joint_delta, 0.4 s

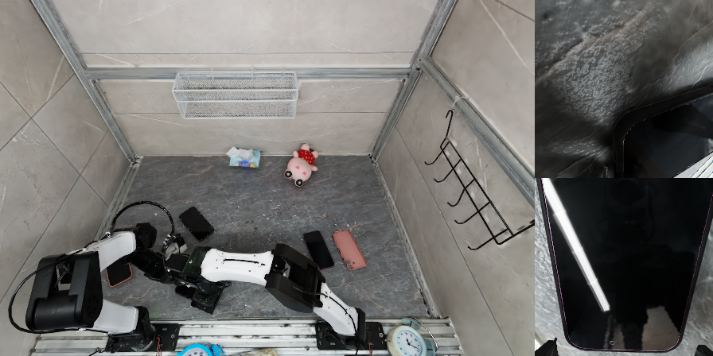R joints 75 127 101 -65 0 4, 115 105 33, -1 -1 -100, 94 -34 0, 79. L joints 5 84 37 -55 28 28, 162 240 19, -17 -48 -86, -30 -81 51, 18. Camera -117 -57 888, 64 -1 -77, -1 -100 0

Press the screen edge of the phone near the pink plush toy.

R500500492500502501501 L497500485505497491501
